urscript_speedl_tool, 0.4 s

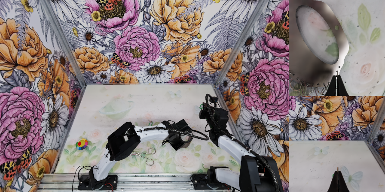R 368 697 521, 0 23 97, 100 0 0, 2. L 205 850 329, 40 92 1, 46 -19 -87, 4. Camera 886, 0 76 65, 100 0 0

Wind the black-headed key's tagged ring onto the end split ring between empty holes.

speedl(in_tool([0.000, 0.000, 0.000, 0.00, 0.00, 0.00]), a=5) # right
rq_move(255) # right
speedl(in_tool([0.001, -0.002, 0.001, 0.00, 0.00, 0.00]), a=5) # left
rq_move(247) # left
